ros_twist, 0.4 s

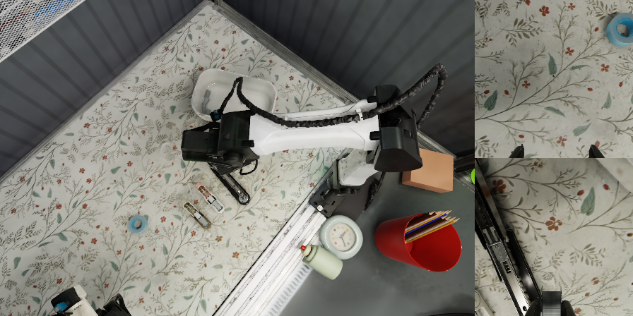R 264 -148 106, 12 -15 -98, -43 -90 8, 12. L 245 295 129, 48 -10 -87, -21 -98 0, 47. Camera 139 -8 760, 18 -21 -96, -76 -65 0

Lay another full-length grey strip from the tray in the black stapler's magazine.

right_twist: {linear: {x: -0.094, y: 0.063, z: -0.006}, angular: {x: -0.04, y: 0.01, z: 0.40}}
right_gripper: {position: 0.009}
left_twist: {linear: {x: 0.000, y: 0.000, z: 0.000}, angular: {x: 0.00, y: 0.00, z: 0.00}}
left_gripper: {position: 0.048}
